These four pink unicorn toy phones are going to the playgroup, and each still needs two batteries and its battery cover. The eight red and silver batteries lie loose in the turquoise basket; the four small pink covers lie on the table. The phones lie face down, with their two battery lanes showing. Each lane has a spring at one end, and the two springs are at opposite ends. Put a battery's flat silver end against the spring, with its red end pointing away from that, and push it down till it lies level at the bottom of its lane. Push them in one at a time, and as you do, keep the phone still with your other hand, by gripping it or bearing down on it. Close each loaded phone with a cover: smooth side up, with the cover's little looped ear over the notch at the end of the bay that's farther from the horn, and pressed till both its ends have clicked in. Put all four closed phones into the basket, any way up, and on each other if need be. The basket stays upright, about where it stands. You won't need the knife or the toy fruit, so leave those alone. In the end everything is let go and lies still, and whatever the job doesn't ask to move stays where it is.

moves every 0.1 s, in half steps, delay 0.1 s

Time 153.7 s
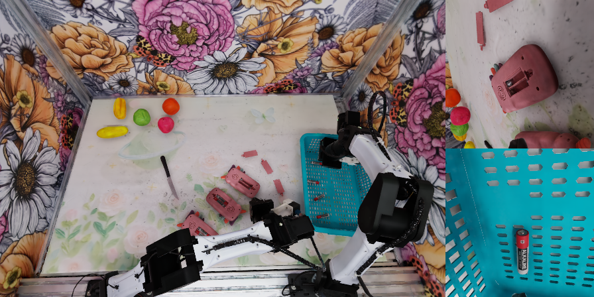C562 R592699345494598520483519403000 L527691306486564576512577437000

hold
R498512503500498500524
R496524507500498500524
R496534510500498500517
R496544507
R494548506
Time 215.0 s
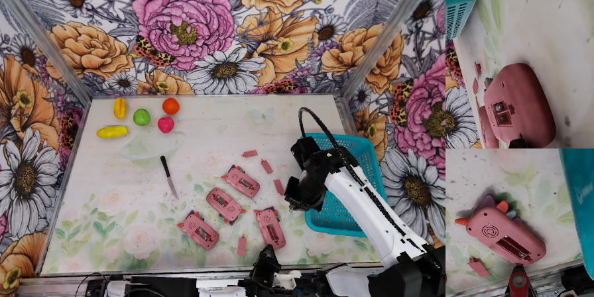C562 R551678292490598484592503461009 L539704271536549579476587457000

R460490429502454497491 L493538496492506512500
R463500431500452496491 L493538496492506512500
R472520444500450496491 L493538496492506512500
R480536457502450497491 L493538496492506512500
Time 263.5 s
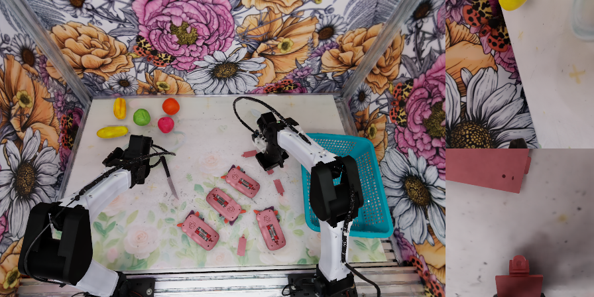C562 R543706340502600496588500548023 L403685338423550540543587474000

R426422448506486502490
R423438442505488503490
R429452440503490502490
R434460439502492501490
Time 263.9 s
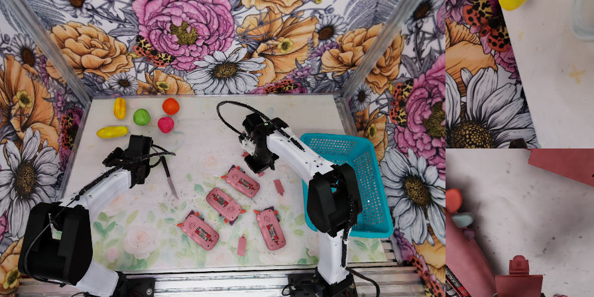C562 R531699332502600497582500557023 L403685338423550540543587474000

R432458443503492502490
R432458443505492503490
R433456441505492503490
R433456441505492503490
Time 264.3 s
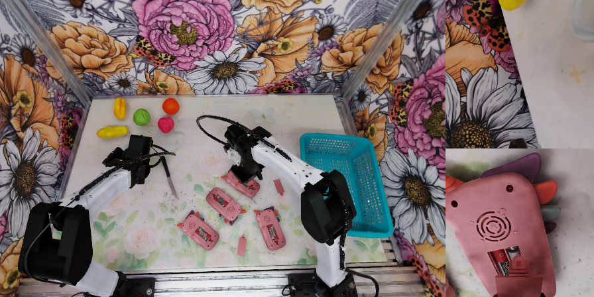C562 R520698323503600497577500564023 L403685338423550540543587474000

R432456443505492503490
R431456444504492505490
R453456463504498505490
R454458471506498506490
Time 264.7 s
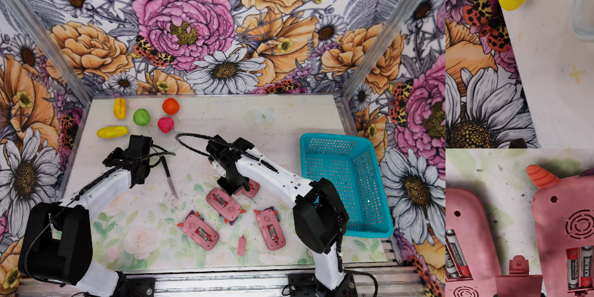C562 R509698313504600497572499570023 L403685338423550540543587474000

R456462476506498506490
R453464477506496506490
R460466481506496506490
R469480485504496505490
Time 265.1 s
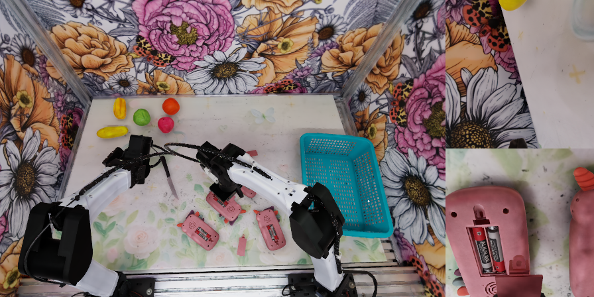C562 R504696309503600498569499572023 L403685338423550540543587474000

R478490490
R478496493502498504490
R478500493
R478504493502498504490
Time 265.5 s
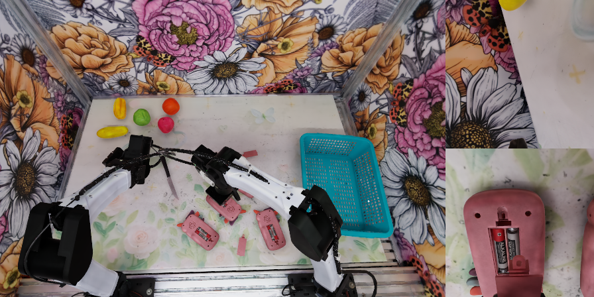C562 R502696308503600499568499574023 L403685338423550540543587474000

R483506494
R489512495501498503490
R492516495
R493514496
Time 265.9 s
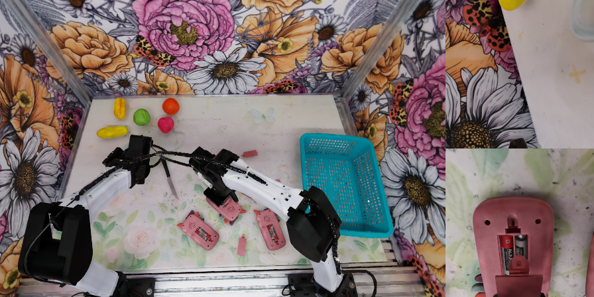C562 R501698308502600499567499574023 L403685338423550540543587474000

R492508497
R492502497
R492500497
R493500496
